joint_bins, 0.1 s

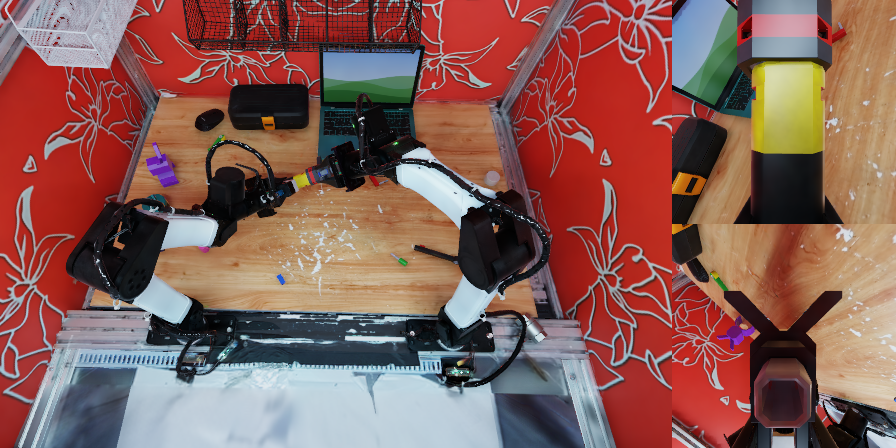R joints 32 99 77 -27 -32 94, 337 4 173, 19 74 -65, -70 -36 -62, 28. L joints -20 90 29 36 20 51, 352 106 93, 67 -63 -40, -70 -36 -62, 33. Camera -154 -33 869, 46 0 -89, 2 -100 1

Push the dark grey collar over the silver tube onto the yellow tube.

128 128 128 128 128 128 57 128 128 128 128 129 128 55
